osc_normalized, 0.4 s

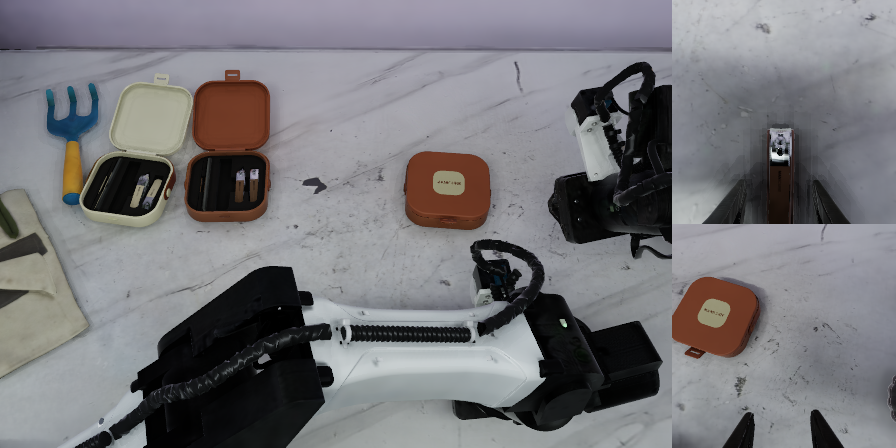R 368 -259 108, 61 16 -78, 25 -97 0, 38. L 204 -152 20, 49 7 -87, 11 -99 -1, 45. Camera -119 -3 724, 59 1 -80, 1 -100 -1

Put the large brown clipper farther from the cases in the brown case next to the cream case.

[0.000, 0.000, 0.000, 0.000, 0.000, 0.000, 0.18, 0.000, -0.003, 0.004, 0.000, 0.000, 0.000, 0.77]
